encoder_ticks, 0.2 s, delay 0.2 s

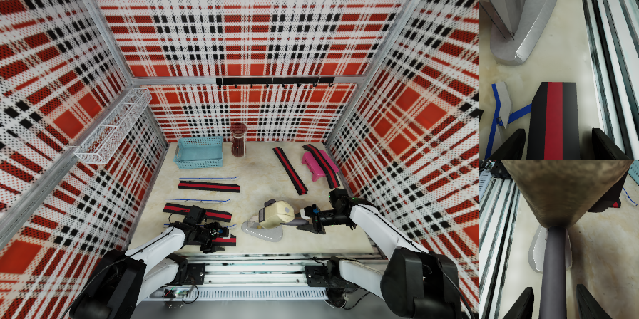R joints -7 72 38 -62 -55 -100, 179 -186 117, 5 82 -57, 100 -3 4, 41. L joints -19 67 14 -21 42 65, 125 142 17, -2 -70 -71, -100 1 2, 65. Camera -43 58 798, 64 1 -77, 1 -100 0
1971,2867,2481,1347,1419,906,41,1834,2807,2206,1812,2527,2787,65

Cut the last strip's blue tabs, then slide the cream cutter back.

1958,2877,2480,1335,1462,915,42,1834,2807,2206,1822,2527,2787,65
